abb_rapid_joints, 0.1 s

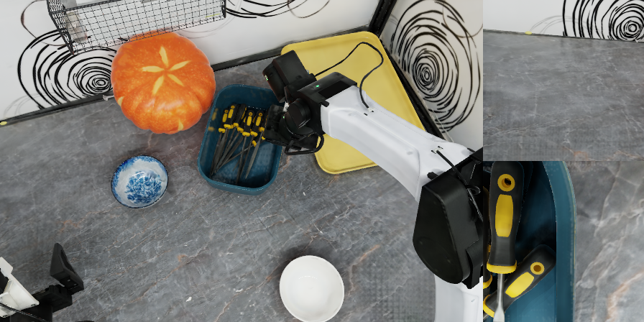R joints 13 124 100 -48 2 43, 477 -199 80, 30 4 -95, -48 -86 -19, 6. L joints -2 89 12 63 -5 -4, 366 305 119, 97 5 -23, 6 -100 5, 88. Camera 148 -3 754, 41 -13 -90, -31 -95 0
T_ROB_R: MoveAbsJ [13.0,123.5,99.7,-48.5,1.8,43.2], vmax, fine, tool0;
T_ROB_R: g_MoveTo 5.6;
T_ROB_L: MoveAbsJ [-1.9,88.9,11.8,63.5,-4.9,-4.0], vmax, fine, tool0;
T_ROB_L: g_MoveTo 87.8;

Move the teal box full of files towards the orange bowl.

T_ROB_R: MoveAbsJ [16.5,118.3,91.4,-45.6,2.6,45.9], vmax, fine, tool0;
T_ROB_R: g_MoveTo 0.0;
